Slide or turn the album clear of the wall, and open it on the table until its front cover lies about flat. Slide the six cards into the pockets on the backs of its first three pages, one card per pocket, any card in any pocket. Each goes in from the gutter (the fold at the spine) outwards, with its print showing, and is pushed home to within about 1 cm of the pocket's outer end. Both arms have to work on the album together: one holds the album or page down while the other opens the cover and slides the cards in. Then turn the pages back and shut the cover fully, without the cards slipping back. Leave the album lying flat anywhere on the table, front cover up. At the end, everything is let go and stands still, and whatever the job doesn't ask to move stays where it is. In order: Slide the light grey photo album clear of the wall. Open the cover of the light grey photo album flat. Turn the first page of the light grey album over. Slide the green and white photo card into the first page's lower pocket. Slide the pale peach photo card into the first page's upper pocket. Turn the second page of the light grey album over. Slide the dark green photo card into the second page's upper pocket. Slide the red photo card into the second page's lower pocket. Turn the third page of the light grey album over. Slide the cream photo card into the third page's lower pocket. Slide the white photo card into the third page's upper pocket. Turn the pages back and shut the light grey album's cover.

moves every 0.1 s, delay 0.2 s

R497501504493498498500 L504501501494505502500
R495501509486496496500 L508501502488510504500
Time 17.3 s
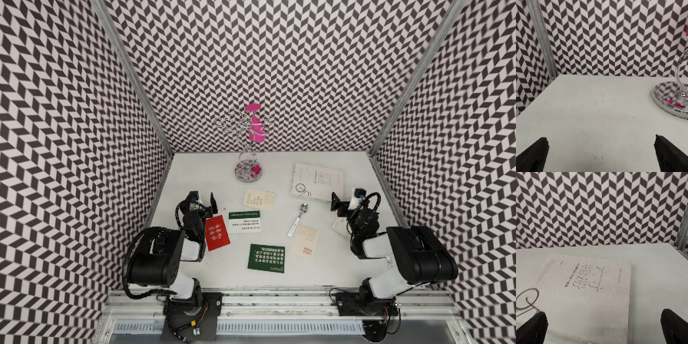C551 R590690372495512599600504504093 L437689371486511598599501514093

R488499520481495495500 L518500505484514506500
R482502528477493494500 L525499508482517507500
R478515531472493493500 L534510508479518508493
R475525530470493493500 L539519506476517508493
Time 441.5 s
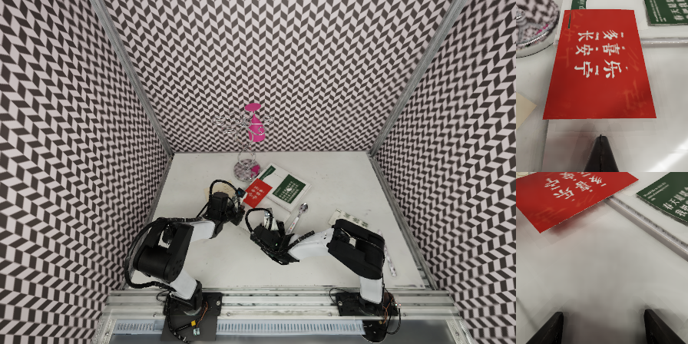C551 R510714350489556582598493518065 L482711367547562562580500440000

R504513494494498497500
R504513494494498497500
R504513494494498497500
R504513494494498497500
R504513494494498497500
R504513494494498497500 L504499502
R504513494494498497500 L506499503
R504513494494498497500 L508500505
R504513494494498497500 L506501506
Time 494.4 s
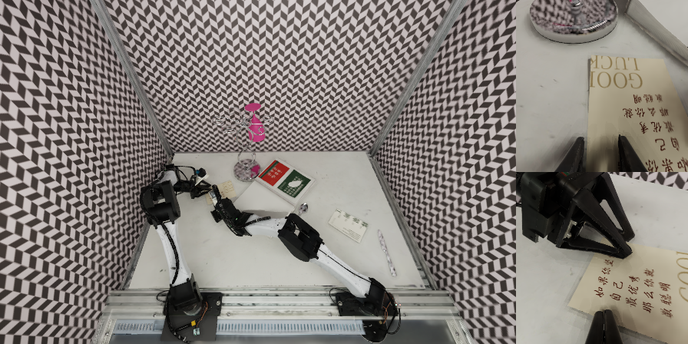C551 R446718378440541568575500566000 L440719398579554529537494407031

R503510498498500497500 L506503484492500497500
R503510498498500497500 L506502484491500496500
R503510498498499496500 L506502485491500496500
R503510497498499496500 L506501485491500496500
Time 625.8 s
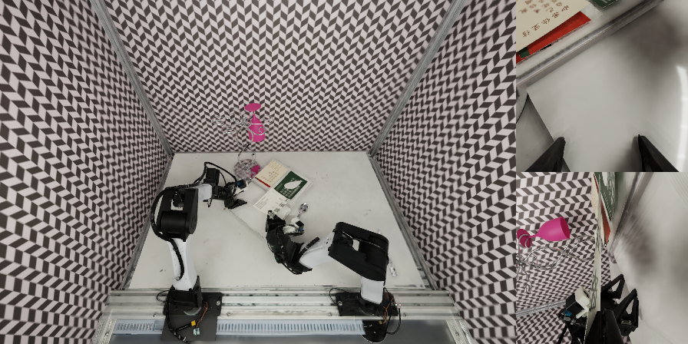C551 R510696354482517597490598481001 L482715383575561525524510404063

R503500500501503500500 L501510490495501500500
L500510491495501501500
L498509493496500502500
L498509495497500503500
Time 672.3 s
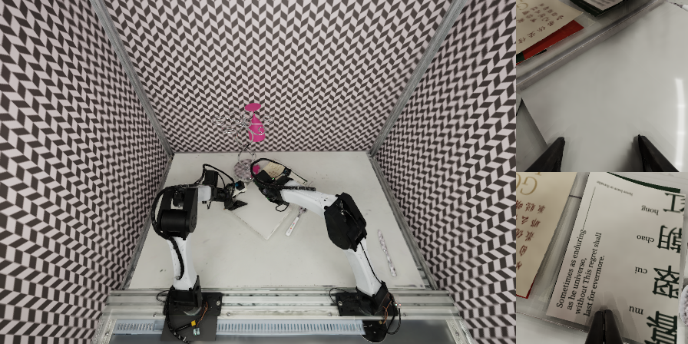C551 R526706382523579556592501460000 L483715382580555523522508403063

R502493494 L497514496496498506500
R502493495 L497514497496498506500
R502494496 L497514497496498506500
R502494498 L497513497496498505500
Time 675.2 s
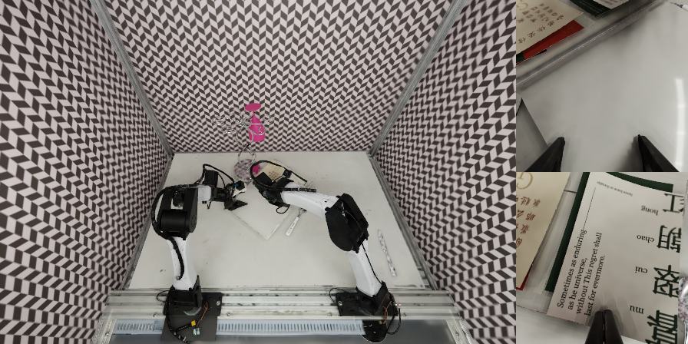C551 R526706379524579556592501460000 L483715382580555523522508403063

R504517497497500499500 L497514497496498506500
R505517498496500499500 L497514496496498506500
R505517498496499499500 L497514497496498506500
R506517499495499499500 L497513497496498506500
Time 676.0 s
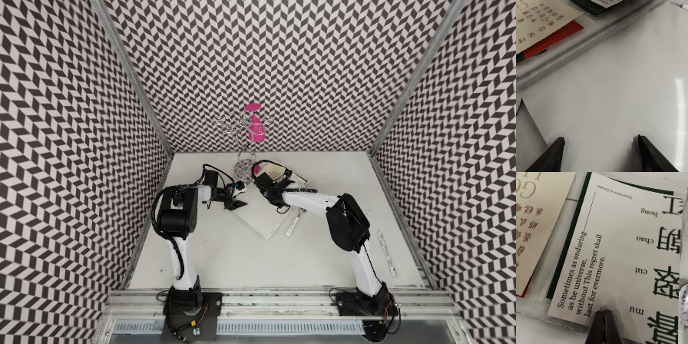C551 R527706381523577559592503460000 L483715382580555523522508403063

R504517498495499499500 L497514497496498506500
R504517498495500499500 L497514497496498506500
R504517498495500500500 L497514497496498506500
R504517498495500500500 L497514497496498506500
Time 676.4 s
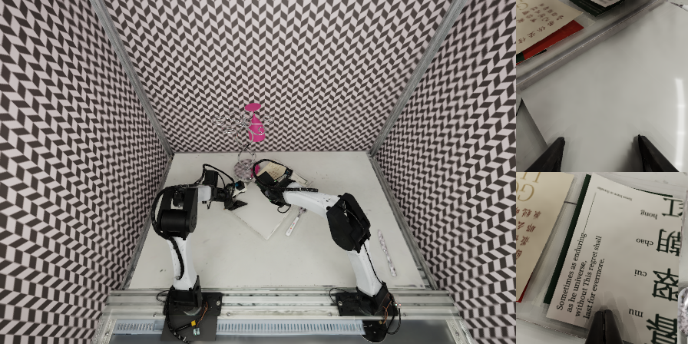C551 R528706382524577559592502461000 L483715382580555523522508403063

R504517498495500500500 L497514497496498506500
R504517498495500500500 L497513497496498506500
R504516498495500500500 L497514496496498506500
R504516498496501500500 L497514497496498506500
R504516498496501499500 L497514497496498506500
R504516498496501499500 L497514497496498506500
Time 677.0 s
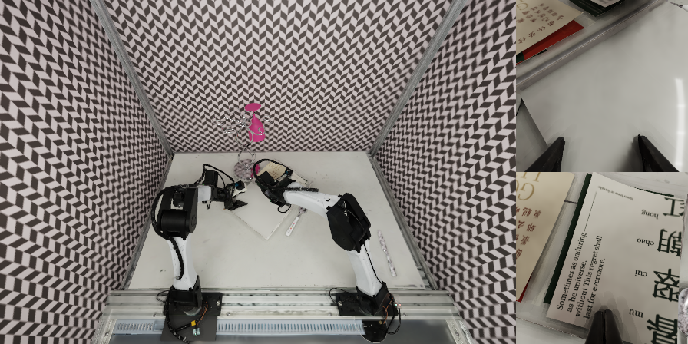C551 R528706382523578559592502461000 L483715382580555523522508403063

R504516498496501499500 L497514497496498506500
R504516498496501499500 L497514497496498506500
R504516498496501499500 L497514497496498506500
R504516498496501499500 L497514497496498506500
R504516498496501499500 L497514497496498506500
R504512498497501500500 L497514496496498506500
R503508499 L497514497496498506500
R503502499498501502500 L497514497496498506500
R503497499499501502500 L497514497496498506500
R502492500500501503500 L497514497496498506500
R502486500502501503500 L497514497496498506500
R502480501503501503500 L497513497496498506500
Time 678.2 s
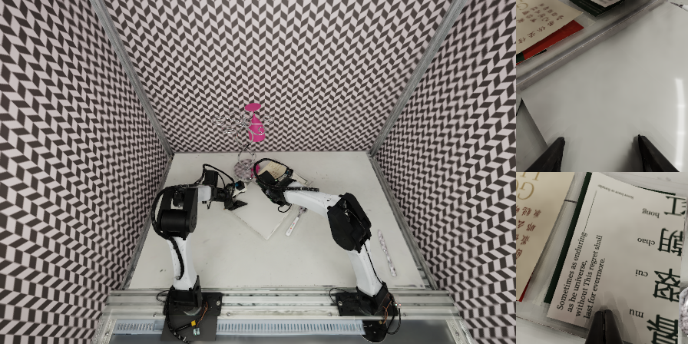C551 R528706382522579558592503461000 L483715382580555523522508403063

R502475501505501503500 L497514497496498506500
R501475501505501503500 L497514497496498506500
R499477500505500502500 L497513497496498506500
R496478499505500502500 L497514497496498506500
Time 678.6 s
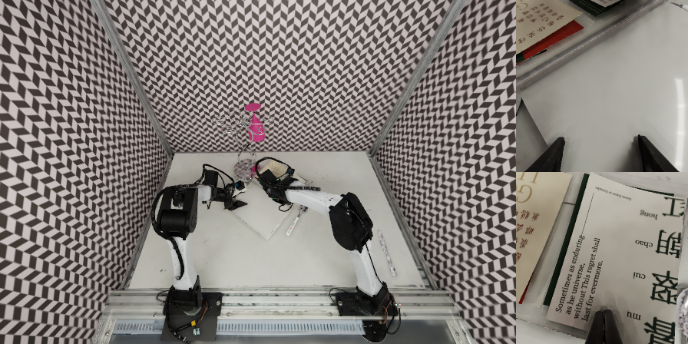C551 R529705382521579557592505460000 L483715382580555523522508403063

R495480498504499502500 L497514497496498506500
R495481499504499502500 L497514496496498506500
R495480499504499502500 L497514497496498506500
R495482499504500502500 L497514497496498506500
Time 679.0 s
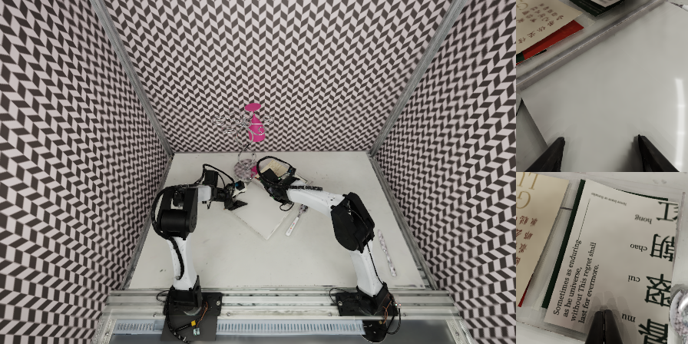C551 R530704382521579558591505460000 L483715382580555523522508403063

R497488500 L497514497496498506500
R498495500 L497513497496498506500
R498499500 L497513497496498506500
L497514497496498506500
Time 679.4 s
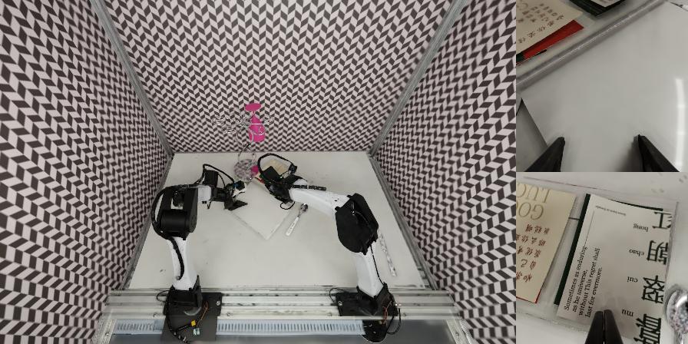C551 R529700383519578560591509460000 L483715382580555523522508403063

L497514497496498506500
L497514497496498506500
L497514497496498506500
L497514497496498506500
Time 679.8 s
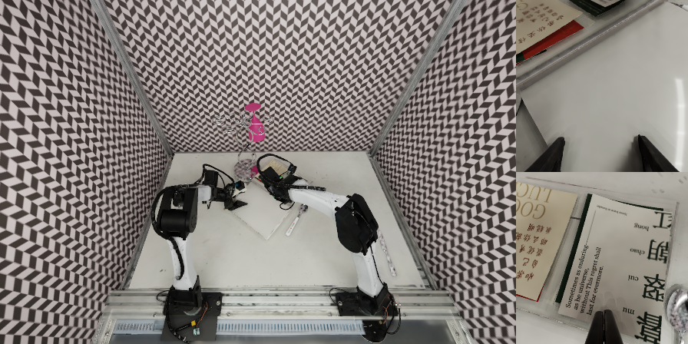C551 R529699382519577560591508460000 L483715382580555523522508403063

L497514497496498506500
R500502500 L497514497496498506500
R500502499 L497514497496498506500
R500502499 L497513497496498506500
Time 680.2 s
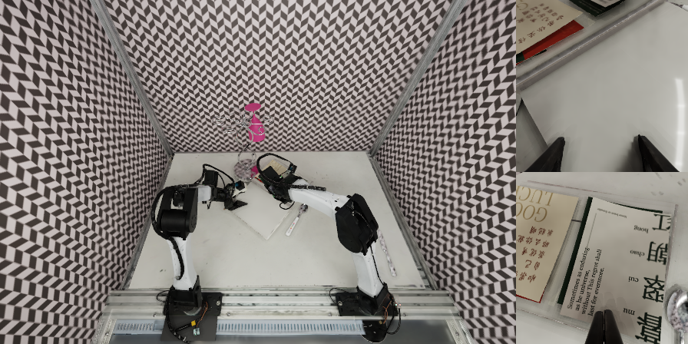C551 R529699383519577561591509460000 L483715382580555523522508403063

R497503496496499496500 L497514497496498506500
R495504493492499492500 L497514497496498506500
R493508491492499493500 L497514497496498506500
R497517487493500493500 L497514497496498506500
R505525486494501494500 L497514497496498506500
R506527490495501495500 L497514497496498506500
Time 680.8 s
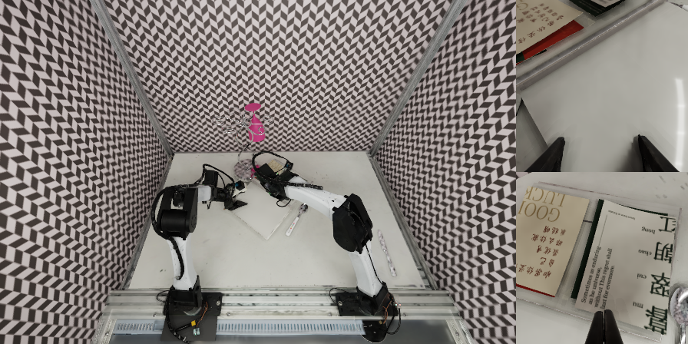C551 R525696383520578559592506461000 L483715382580555523522508403063

R506529494496501496500 L497514497496498506500
R505529496497500497500 L497514497496498506500
R504525498498500498500 L497514497496498506500
R503523498 L497514497496498506500
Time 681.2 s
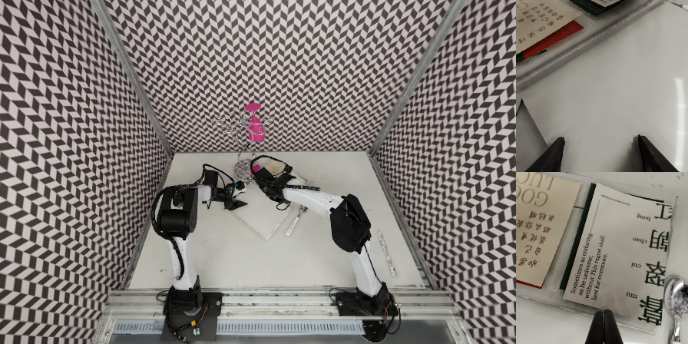C551 R526700380523579557592502460000 L483715382580555523522508403063

R502521499 L497513497496498506500
R502521499 L497514497496498506500
R502522499 L497514497496498506500
R502523499 L497514497496498506500
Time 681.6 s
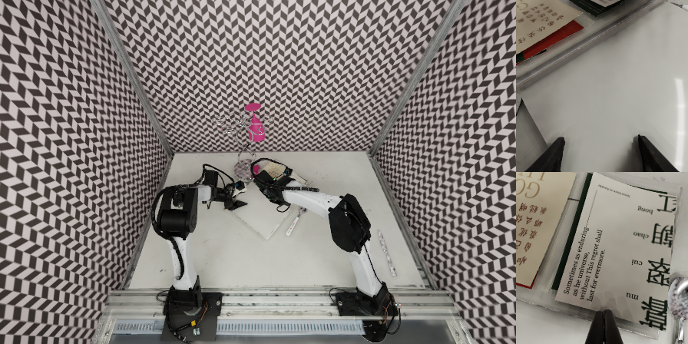C551 R527703379523579557592502460000 L483715382580555523522508403063

R503523498498500498500 L497514497496498506500
R503521498498500498500 L497514497496498506500
R503518498498500498500 L497514497496498506500
R503516499498500498500 L497514497496498506500
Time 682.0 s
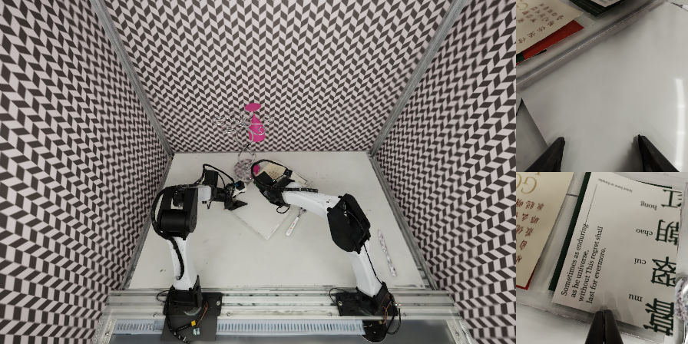C551 R526705379523579557592503460000 L483715382580555523522508403063

R503516498498500498500 L497514496496498506500
R503516498498500497500 L497514497496498506500
R503514498498500497500 L497514497496498506500
R503511498497500498500 L497514497496498506500
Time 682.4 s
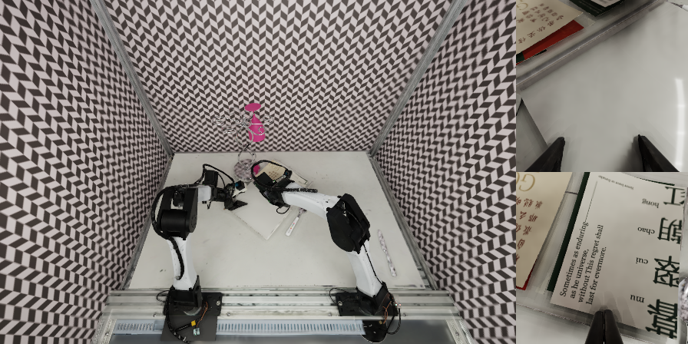C551 R526706380523579557592503460000 L483715382580555523522508403063

R503511497497500499500 L497513497496498506500
R502511496496500499500 L497514497496498506500
R501511496496499499500 L497514497496498506500
R500510495496499500500 L497513497496498506500
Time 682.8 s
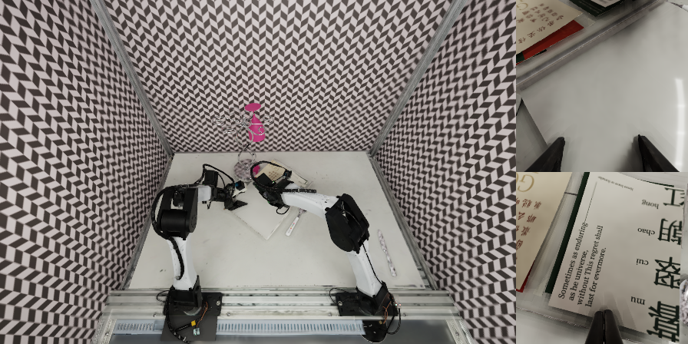C551 R526706380524578558592502460000 L483715382580555523522508403063

R500510496496499500500 L497513497496498506500
R500510496496500500500 L497514497496498506500
R501510495496500500500 L497514497496498506500
R501510496496499500500 L497514497496498506500
R500510496496499500500 L497514497496498506500
R502511497496499500500 L497514497496498506500
R503511498496499500500 L497514497496498506500
R504511500496500500500 L497514497496498506500
R505511501496499500500 L497514497496498506500
R507511502495499500500 L497514497496498506500
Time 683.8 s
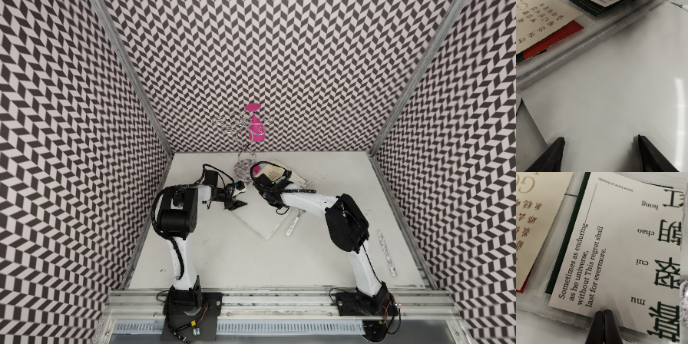C551 R527706380524577559592502460000 L483715382580555523522508403063

R508511503495499500500 L497514497496498506500
R508511502495500500500 L497514497496498506500
R507512501495500500500 L497514497496498506500
R507511499495500500500 L497513497496498506500
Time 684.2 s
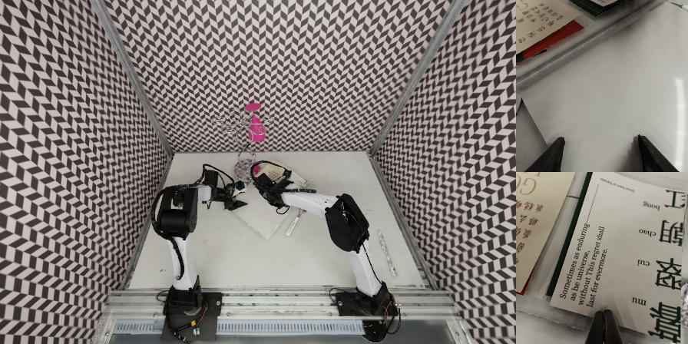C551 R527706381524577559592502461000 L483715382580555523522508403063

R507511499495500500500 L497513497496498506500
R507511499495500500500 L497514497496498506500
R507511499495500500500 L497514497496498506500
R507511498495500500500 L497514497496498506500
R507512498495500500500 L497514497496498506500
R507511498495500499500 L497514497496498506500
R507511498495500499500 L497513497496498506500
R507511498495500500500 L497513497496498506500
R507511498495500500500 L497513497496498506500
R507511498495500500500 L497514497496498506500
R506507498495500500500 L497514497496498506500
R506503499496500501500 L497514497496498506500
R506497499497500502500 L497514497496498506500
R505490500499500503500 L497514497496498506500
R505485500499500504500 L497499497496498506500
R505480501500500505500 L497484497496498506500
R504475501501500506500 L497470497497498505500
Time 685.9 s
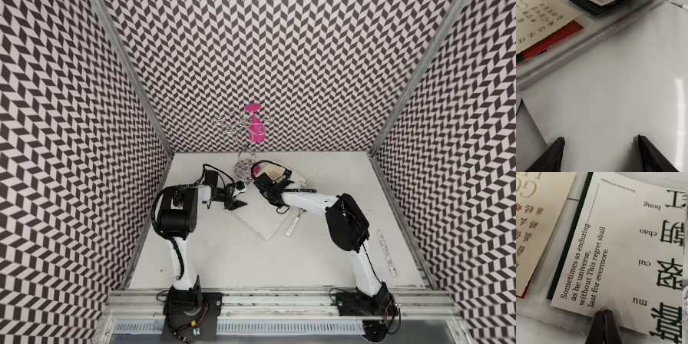C551 R527706381523577559592503460000 L483715382580555523522508403063

R503465502504500507500 L501461485500499500500
R503456502506500507500 L506453475502499494500
R504450503508499513500 L512457468506499489500
R504445505510499519500 L516460472511499486500
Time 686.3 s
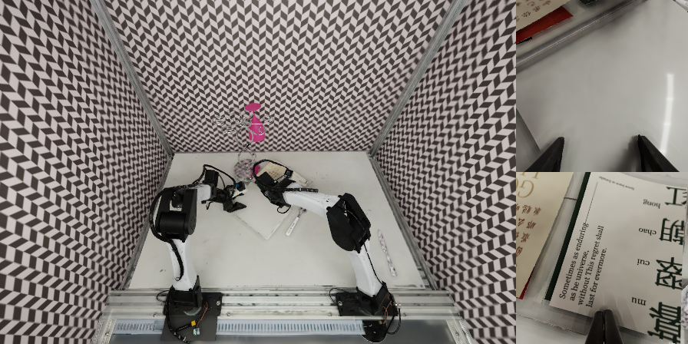C551 R528706381522578558592504460000 L482716376577561518523501403063

R503446507511499520500 L518461484514500485500
R503446513512499523514 L518470494517500483500
R503449515513498525509 L518480498517500482500
R504454513512498523506 L516483500516500483500
